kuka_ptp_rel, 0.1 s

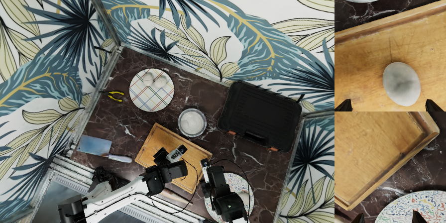R joints 39 91 71 -64 1 -5, 232 -114 112, 6 6 -100, 70 -71 0, 48. L joints -47 87 60 -44 -11 -25, 249 85 96, 33 -11 -94, -35 -94 -2, 82. Camera 331 141 909, 14 6 -99, 42 -91 0

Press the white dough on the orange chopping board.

R: PTP_REL {A1 1.46, A2 1.85, A3 1.60, A4 -0.06, A5 0.06, A6 1.58}
R: GRIP(33.5)
L: PTP_REL {A1 2.91, A2 0.14, A3 0.66, A4 0.06, A5 1.17, A6 3.38}
L: GRIP(82.4)
